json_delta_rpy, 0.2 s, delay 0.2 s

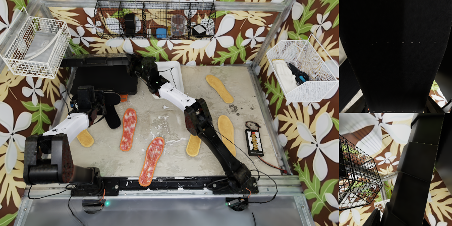R 576 193 206, 72 70 -1, -30 29 -91, 40. L 391 317 113, 78 2 -63, 63 2 78, 67. Camera -147 8 871, 52 -3 -85, -2 -100 2

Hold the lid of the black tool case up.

{"right": {"position": {"x": 0.5, "y": 0.2, "z": -0.8}, "rotation": {"roll": -0.2, "pitch": -0.1, "yaw": 0.0}, "grip": 0.40}, "left": {"grip": 0.72}}
